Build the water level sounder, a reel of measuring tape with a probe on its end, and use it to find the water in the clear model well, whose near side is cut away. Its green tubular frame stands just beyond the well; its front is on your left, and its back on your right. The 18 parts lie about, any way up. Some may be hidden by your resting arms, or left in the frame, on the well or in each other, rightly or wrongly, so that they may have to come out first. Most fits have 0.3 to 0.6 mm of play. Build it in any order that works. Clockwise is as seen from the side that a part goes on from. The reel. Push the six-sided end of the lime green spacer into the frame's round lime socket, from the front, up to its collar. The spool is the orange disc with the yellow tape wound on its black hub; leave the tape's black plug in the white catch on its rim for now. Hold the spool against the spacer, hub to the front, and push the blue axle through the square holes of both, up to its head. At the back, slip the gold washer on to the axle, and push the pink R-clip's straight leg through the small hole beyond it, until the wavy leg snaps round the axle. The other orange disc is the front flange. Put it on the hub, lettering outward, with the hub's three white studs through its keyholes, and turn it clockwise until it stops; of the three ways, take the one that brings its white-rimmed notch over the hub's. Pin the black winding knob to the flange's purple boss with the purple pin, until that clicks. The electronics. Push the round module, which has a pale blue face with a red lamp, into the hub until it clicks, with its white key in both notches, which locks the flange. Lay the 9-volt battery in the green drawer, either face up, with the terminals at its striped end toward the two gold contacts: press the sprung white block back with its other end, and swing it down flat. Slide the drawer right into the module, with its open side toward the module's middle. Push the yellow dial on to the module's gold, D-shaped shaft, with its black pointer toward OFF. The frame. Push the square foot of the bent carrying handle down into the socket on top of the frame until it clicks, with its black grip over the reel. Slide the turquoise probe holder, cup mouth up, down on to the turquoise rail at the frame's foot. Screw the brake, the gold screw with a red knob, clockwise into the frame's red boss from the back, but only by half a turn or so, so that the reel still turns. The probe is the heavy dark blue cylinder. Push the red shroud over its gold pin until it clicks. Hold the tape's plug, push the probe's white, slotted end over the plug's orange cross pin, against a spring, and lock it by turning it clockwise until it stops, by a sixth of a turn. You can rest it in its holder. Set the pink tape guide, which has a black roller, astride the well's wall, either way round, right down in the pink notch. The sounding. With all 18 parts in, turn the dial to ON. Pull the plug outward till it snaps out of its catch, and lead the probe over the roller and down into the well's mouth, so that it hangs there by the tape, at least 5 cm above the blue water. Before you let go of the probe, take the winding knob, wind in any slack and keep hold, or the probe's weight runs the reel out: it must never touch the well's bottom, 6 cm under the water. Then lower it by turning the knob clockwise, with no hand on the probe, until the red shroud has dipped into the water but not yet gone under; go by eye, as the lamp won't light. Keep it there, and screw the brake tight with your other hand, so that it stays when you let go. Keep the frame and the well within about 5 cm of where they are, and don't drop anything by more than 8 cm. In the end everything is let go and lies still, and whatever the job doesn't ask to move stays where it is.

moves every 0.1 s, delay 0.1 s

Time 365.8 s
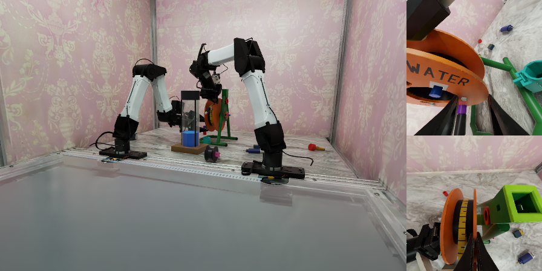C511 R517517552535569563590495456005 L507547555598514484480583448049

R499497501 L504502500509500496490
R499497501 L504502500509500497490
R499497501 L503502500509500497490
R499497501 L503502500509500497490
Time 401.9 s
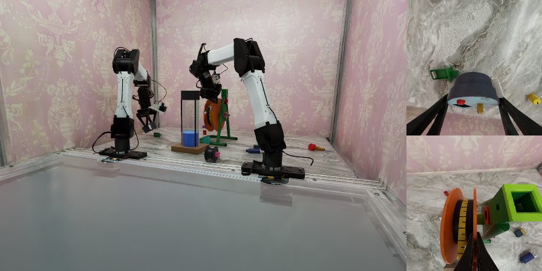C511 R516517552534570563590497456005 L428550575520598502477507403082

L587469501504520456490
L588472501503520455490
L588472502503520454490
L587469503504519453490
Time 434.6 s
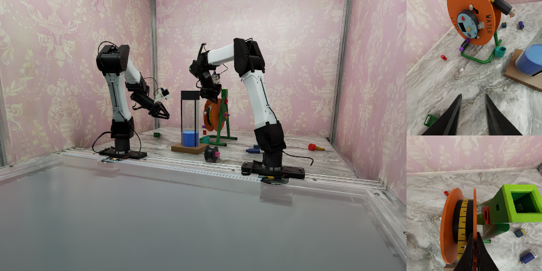C511 R516517552534570563590497456005 L452536555577559523514520403039

L425531462471465520500
L426531460471466519500
L427530459471466518500
L429530457471466517500
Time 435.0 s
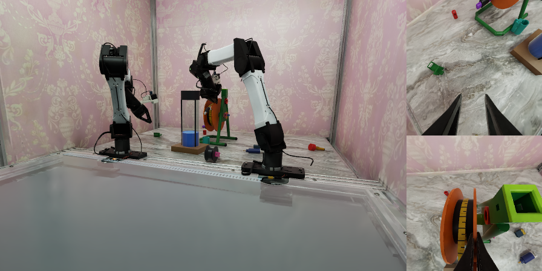C511 R516517552534570563590497456005 L429541549552578535546509412039

L430529456472466517500
L435529457473468516500
L440530459475470515500
L463533470480479509500
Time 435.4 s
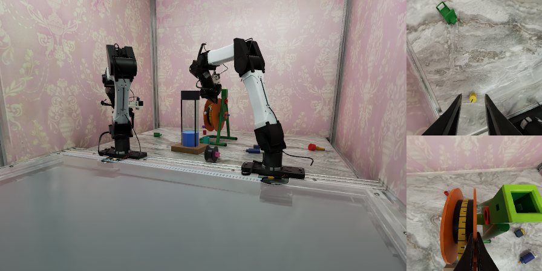C511 R516517552534570563590497456005 L406548541524591533572506431039

L483536480485487503500
L495528488490493500500
L498517492493495499500
L498508494495496499500
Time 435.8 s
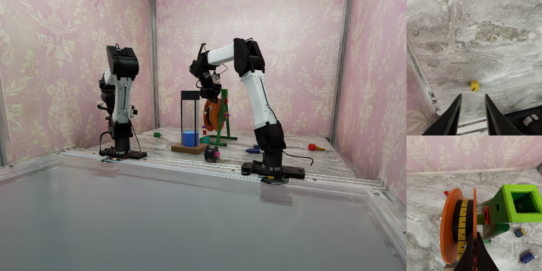C511 R516517552534570563590497456005 L400556537514596525580504439039

L499506492495496498500
L501506491494497497500
L502507490494497497500
L502506491495497497500
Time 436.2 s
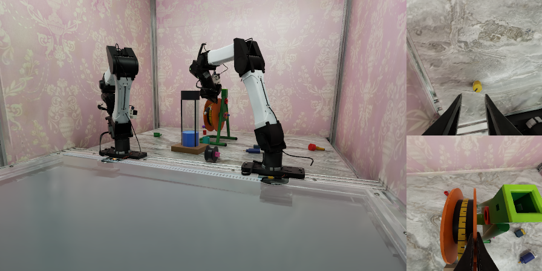C511 R516517552534570563590497456005 L399556537513596525580504440039

L502504492496498498500
L502503493497499498500
L501502495
L501501497
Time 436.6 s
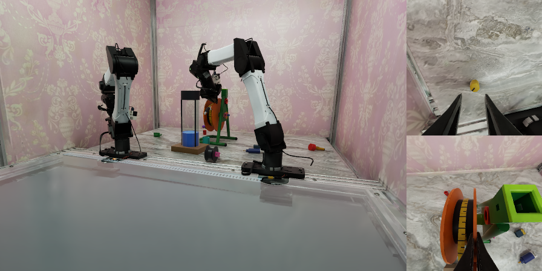C511 R516517552534570563590497456005 L399557536514597522581501441039

hold
hold
hold
L501506502500498500500
L502512503500496500500
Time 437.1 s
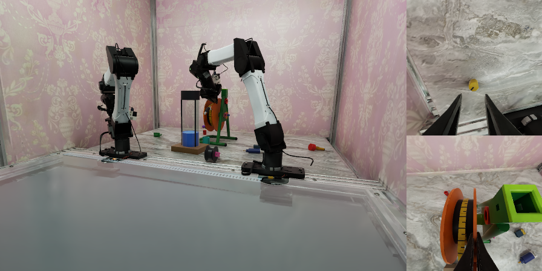C511 R516517552534570563590497456005 L400558535515597521581500442039

L501511503500496500500
L499511506502496501500
L498509509503496502500
L499510509503496502500
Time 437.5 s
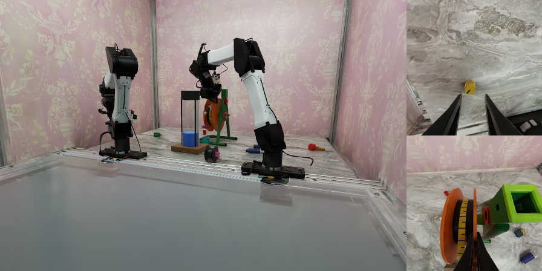C511 R516517552534570563590497456005 L401562534516597519584497446039

L499507509503497502500
L497506510503497502500
L497506509503497502500
L498508509502496502500
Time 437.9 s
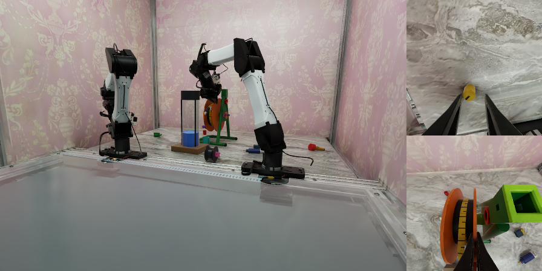C511 R516517552534570563590497456005 L401565534515597520586498448039

L499508508502496502500
L498505508502497502500
L497502508503498502500
L497499508503499502500
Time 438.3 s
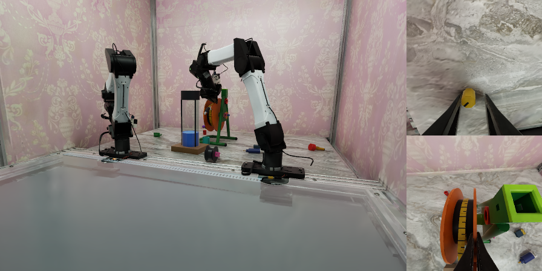C511 R516517552534570563590497456005 L401567535514597520587498452039

L498499507503500502500
L498499506
L498499506
L498499505
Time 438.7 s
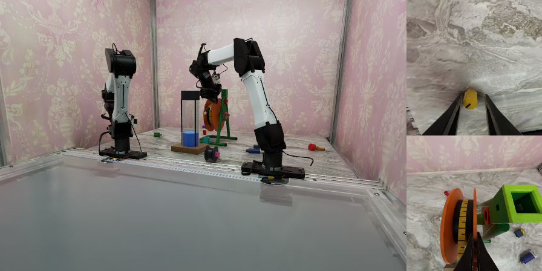C511 R516517552534570563590497456005 L401567536513597521588499452039

L499499503
L499499502
hold
L500499500500500500462
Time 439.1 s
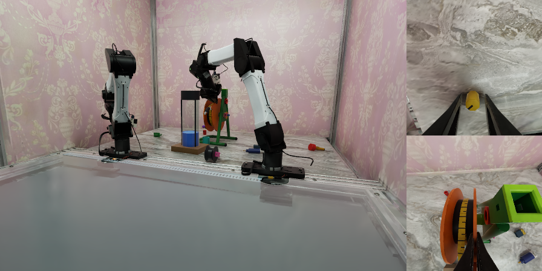C511 R516517552534570563590497456005 L401567537512597523588500452039

L500499500500500500462
L500499500500500500482
L500499500500500500482
L500499500500500500482
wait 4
L500488500
L501477500
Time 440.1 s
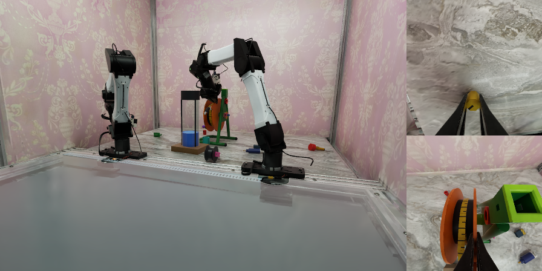C511 R516517552534570563590497456005 L401567536512597523588500452020

L507461509499496495490
L514452518498492489490
L529456528492485479490
L542465534487479471490
